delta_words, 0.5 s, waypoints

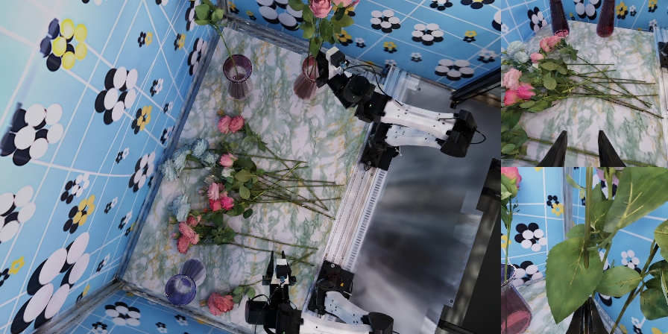R 204 907 408, -56 5 83, 83 -6 56, 3. L 87 990 -221, 1 47 88, 100 0 -2, 29. Camera 1210, 0 100 6, 100 0 0

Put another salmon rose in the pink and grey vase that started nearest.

R down 22 away 1 tipaway 1 tipleft 2 close 3 L right 1 tipaway 0 open 1
